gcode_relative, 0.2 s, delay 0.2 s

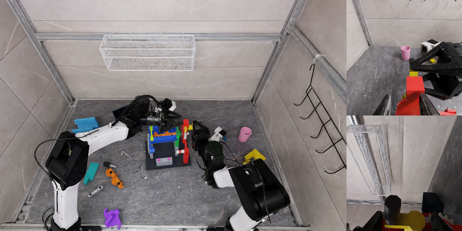R 396 -168 187, 95 31 1, 2 -1 -100, 59. L 409 -97 223, 15 -96 -23, -99 -15 -2, 37. Camera -115 -77 873, 65 1 -76, 1 -100 0

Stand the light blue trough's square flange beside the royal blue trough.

T1 G91 G1 X-0.4 Y-0.7 Z-0.1 A0.0 B0.0 C0.0 S60.2
T2 G91 G1 X-0.2 Y1.4 Z1.6
